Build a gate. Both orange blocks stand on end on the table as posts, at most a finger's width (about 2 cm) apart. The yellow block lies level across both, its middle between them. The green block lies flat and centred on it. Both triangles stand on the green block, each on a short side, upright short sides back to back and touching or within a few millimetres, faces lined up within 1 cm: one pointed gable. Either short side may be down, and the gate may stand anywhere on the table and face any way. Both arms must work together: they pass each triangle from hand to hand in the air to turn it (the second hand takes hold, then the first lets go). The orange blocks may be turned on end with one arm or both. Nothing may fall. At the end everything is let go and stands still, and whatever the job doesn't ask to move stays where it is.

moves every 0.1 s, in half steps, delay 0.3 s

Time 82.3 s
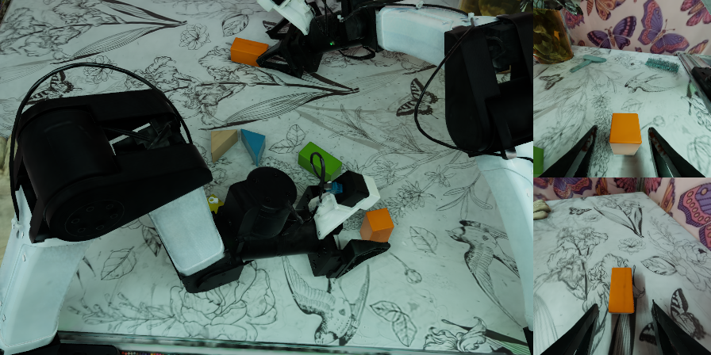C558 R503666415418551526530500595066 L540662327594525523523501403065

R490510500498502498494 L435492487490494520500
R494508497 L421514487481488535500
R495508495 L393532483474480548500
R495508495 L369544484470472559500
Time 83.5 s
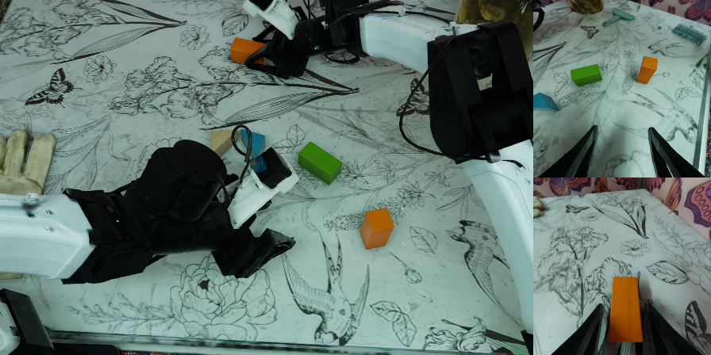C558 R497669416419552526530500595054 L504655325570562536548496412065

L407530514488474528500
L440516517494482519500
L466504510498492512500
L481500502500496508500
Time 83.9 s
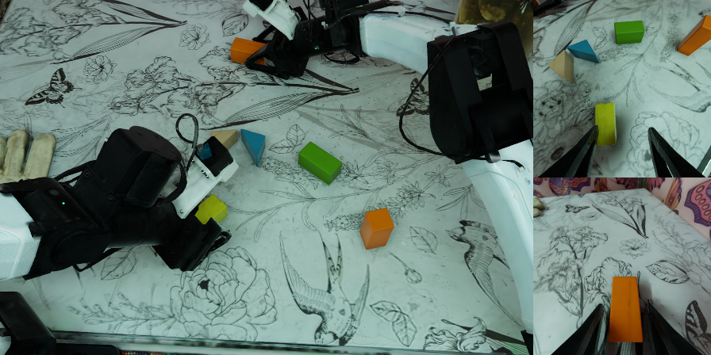C558 R497670416419552526530500595054 L483659328549577541566498425065

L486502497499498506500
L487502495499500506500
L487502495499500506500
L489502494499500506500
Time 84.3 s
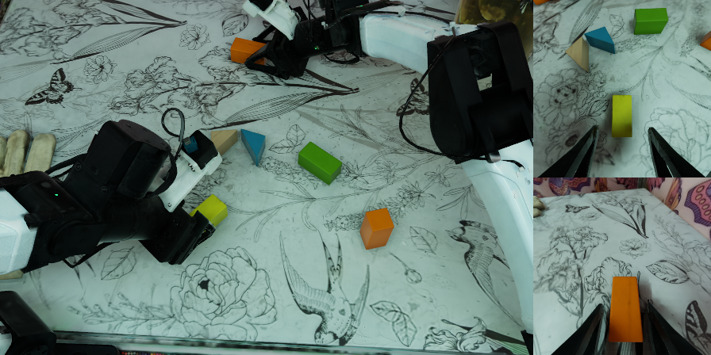C558 R497670416419552526530500595054 L479660330543579543570500429065

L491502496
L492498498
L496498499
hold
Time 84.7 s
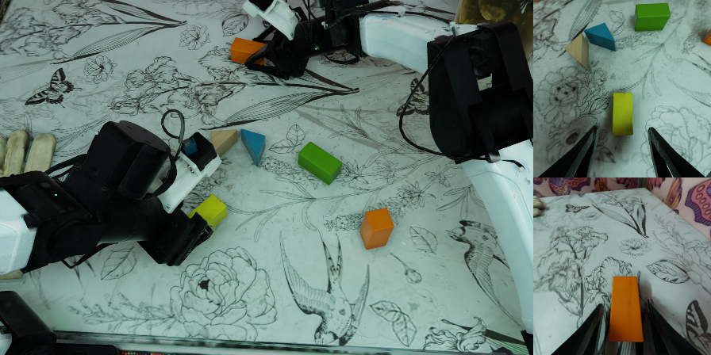C558 R498670415419552526530500595054 L478660330542580543570501429065

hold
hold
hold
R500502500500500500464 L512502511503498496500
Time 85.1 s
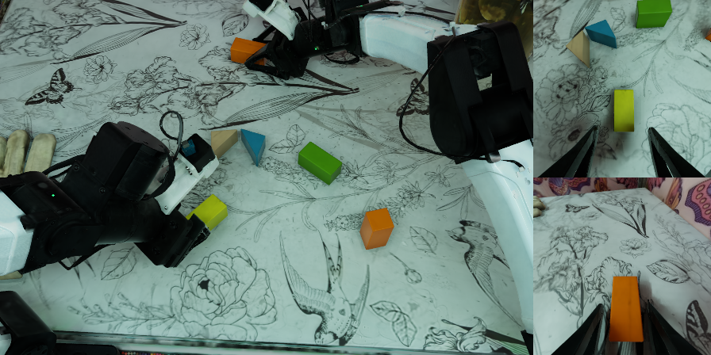C558 R498670415419552526530500595054 L477660330541581543570502429065

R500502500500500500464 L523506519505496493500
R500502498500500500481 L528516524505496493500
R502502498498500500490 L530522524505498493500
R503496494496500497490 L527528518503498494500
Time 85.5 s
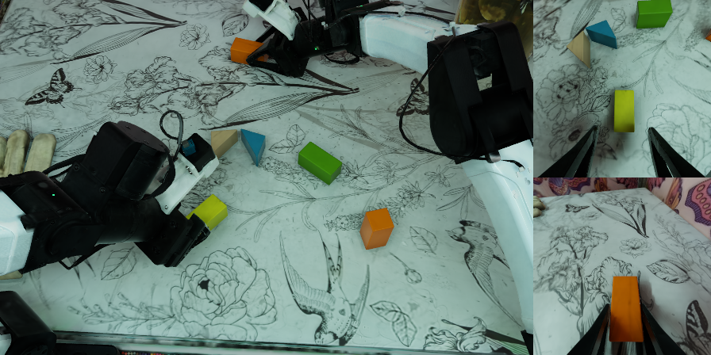C558 R498670415419552526530500595033 L477661330541581543570502429065

R504490491495500495490 L524530511
R523488476487496485490 L517530505498500498489
R542486463479494473490 L510530500498500498489
R574470447482486458490 L505524495496500499494
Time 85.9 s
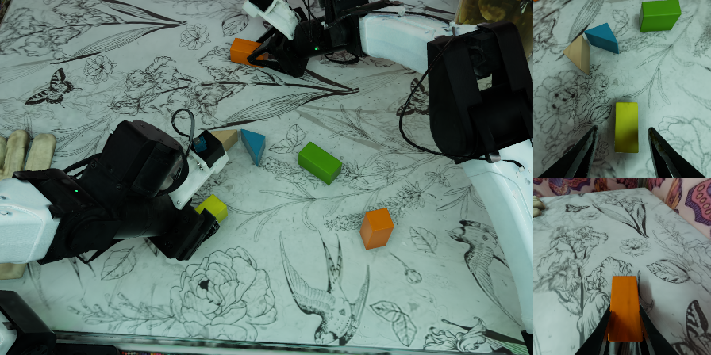C558 R498670415419552526530501595029 L480663333540580544571503430065

R602458436484480444490 L502518492
R631438422493478429490 L500516490
R655418416500478418490 L500516490
R658406409508480416490 L498518487
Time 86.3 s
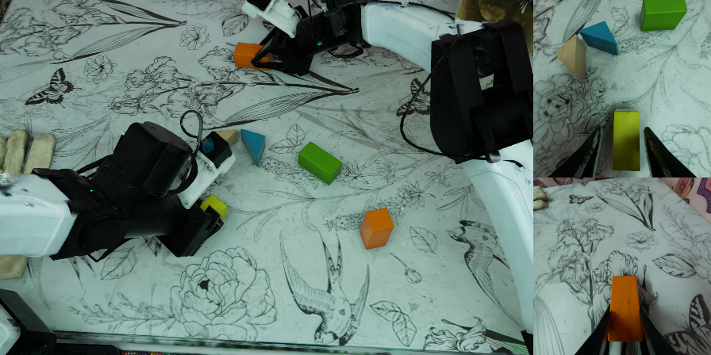C558 R501669412424562519526503596029 L482666335540580545571503430055

R649398407516480418490 L498518487
R640408391516480418490 L498516489
R633422383516480418490 L502510492
R621440371512480417490 L503502496
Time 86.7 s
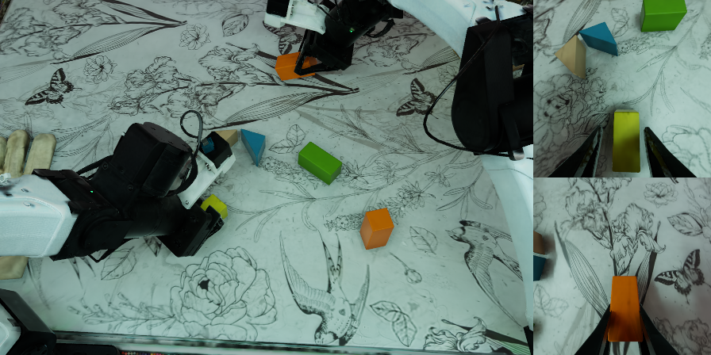C558 R520662401450586511518498598029 L482667335541580545571503430055

R613452361508480416490
R604462355506480418490
R602466353506484418490
R585478346505486423490
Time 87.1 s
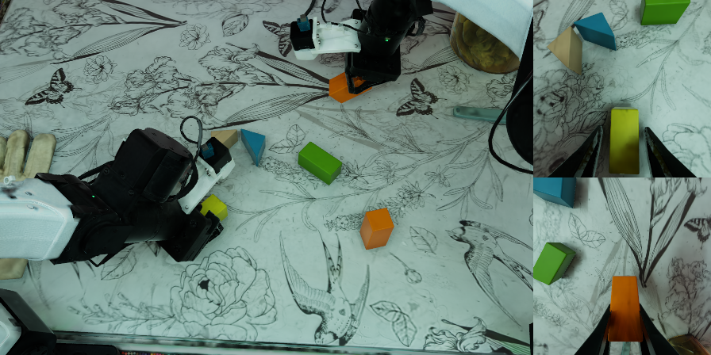C558 R537653385482598512508490599029 L482668334540580544571502430055

R570490340504488427490
R546504350500488437490
R530512365499490445490
R518508406500492459490
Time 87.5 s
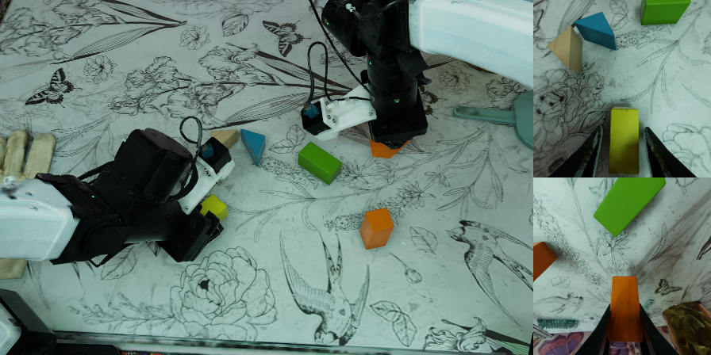C558 R549653356524597510490492599029 L482668334540580544571502430055

R515504434498492471490
R519494467500496480490
R524490482499500485490
R525486489498500487490
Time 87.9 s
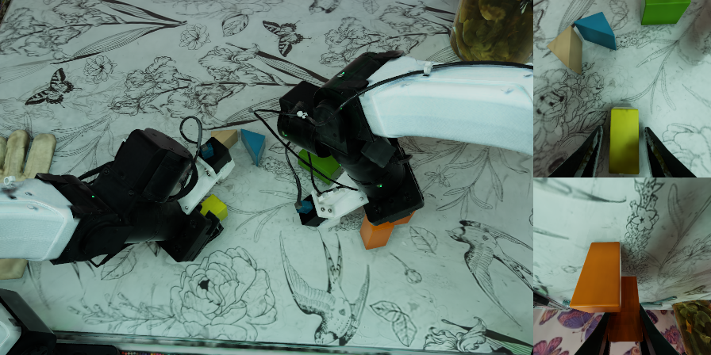C558 R549658335545588511479498598029 L482668334540580544571502430055

R522486490498500489490
R522486490496498489490
R522486490496498489490
R520486490496498491490
